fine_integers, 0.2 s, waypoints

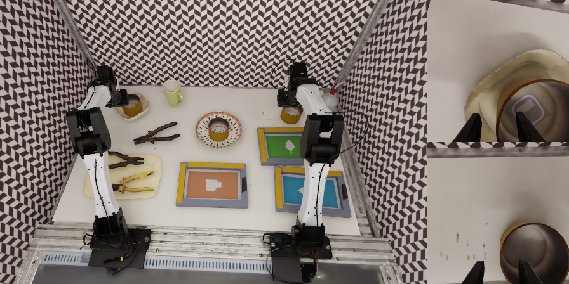R 568 -300 99, 49 0 -87, 0 -100 0, 32. L 580 431 62, 52 11 -85, 22 -98 0, 32. Camera -191 -28 926, 55 3 -84, 4 -100 -1
56766,-30047,9911,-30353,-4,-7948,3164,57979,43078,6207,-29477,-3274,-8443,3231

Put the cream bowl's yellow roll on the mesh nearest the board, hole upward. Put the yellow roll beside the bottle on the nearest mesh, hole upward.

57978,-30246,5931,-30458,-3,-7533,3266,59132,43254,4572,-29316,-3256,-8811,3278
